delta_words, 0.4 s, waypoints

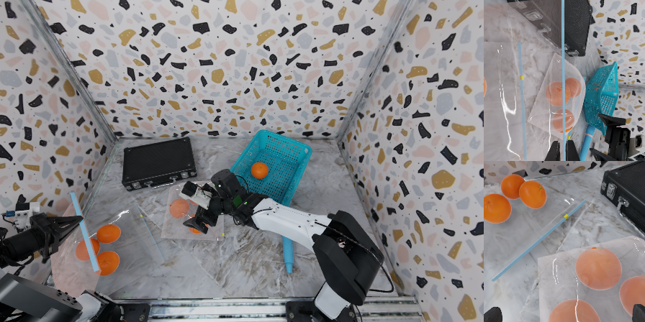R -146 635 324, -84 53 14, 18 3 98, 94. L -443 573 257, 44 49 75, 41 -86 32, 3. Camera 792, 2 77 64, 100 -2 0

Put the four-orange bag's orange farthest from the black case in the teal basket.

R left 126 down 40 near 90 tipaway 1 ccw 5 tipleft 3 open 1 L right 0 tipaway 0 close 3
